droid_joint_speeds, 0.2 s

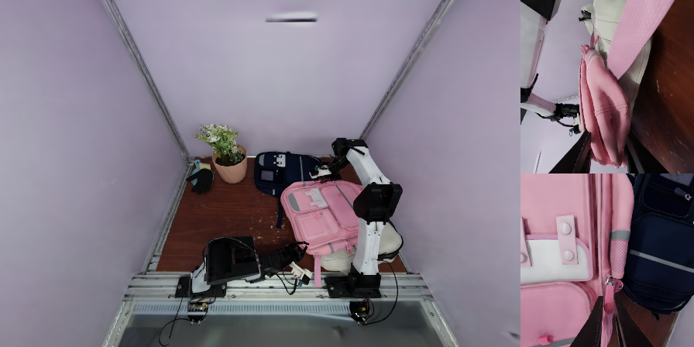R joints 1 130 130 -88 -17 -102, 444 -255 143, 3 30 -95, 98 20 9, 13. L joints -79 118 31 79 -18 100, 141 -120 80, 50 -86 -14, 11 22 -97, 33. Camera -51 61 790, 64 1 -77, 0 -100 -1

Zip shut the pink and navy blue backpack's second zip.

[-0.02, 0.00, 0.11, -0.08, -0.09, -0.11, 0.59, 0.00, 0.00, 0.00, 0.00, 0.00, 0.00, 1.00]
